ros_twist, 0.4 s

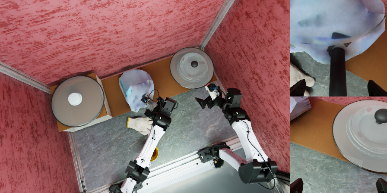R 364 -333 196, 74 27 -62, 34 -94 0, 97. L 412 -22 174, 60 8 -80, 45 -86 25, 86. Camera 250 77 1064, 25 -8 -97, -34 -94 -1

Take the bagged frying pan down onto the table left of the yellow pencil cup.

right_twist: {linear: {x: 0.000, y: 0.000, z: 0.000}, angular: {x: 0.00, y: 0.00, z: 0.00}}
right_gripper: {position: 0.097}
left_twist: {linear: {x: 0.000, y: 0.001, z: 0.001}, angular: {x: 0.00, y: 0.00, z: 0.01}}
left_gripper: {position: 0.086}
